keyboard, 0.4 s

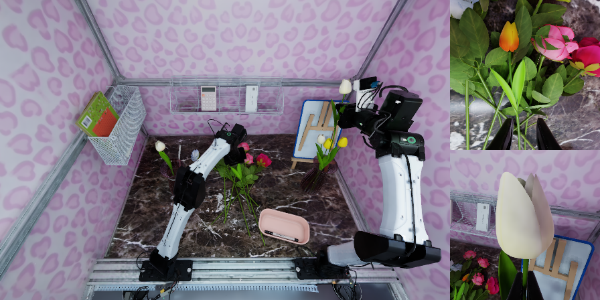R 388 402 518, -19 27 95, 98 0 19, 4. L 59 771 546, 25 95 17, 95 -28 15, 26. Camera 885, -1 77 63, 100 1 0

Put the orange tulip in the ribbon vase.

R> f1 x4 L> s1
